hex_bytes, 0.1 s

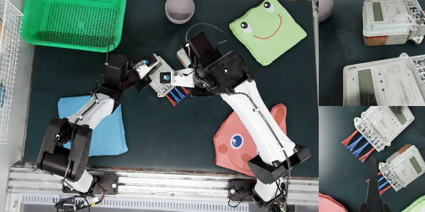R 106 728 179, -12 98 16, -1 -16 99, 18. L -27 877 255, 69 56 46, 54 2 -84, 0. Camera 940, 0 99 13, 100 0 0

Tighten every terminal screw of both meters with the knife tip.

805805809800800800FFF800800800800800800FFF
